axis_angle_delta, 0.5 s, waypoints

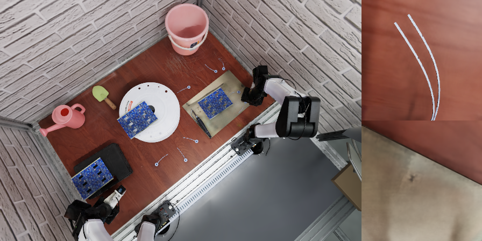R 158 -439 16, 0 1 -100, -88 -47 0, 36. L 181 421 34, 0 1 -100, -97 -25 -1, 16. Camera 145 41 918, 17 -14 -98, -63 -78 0

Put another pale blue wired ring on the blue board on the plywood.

right position: 0.1 0.2 -0.6; rotation: -0.10 -0.23 0.97 0.4; gripper: 3.6
left position: -0.1 -0.2 0.0; rotation: -0.85 0.33 -0.42 0.8; gripper: 1.1
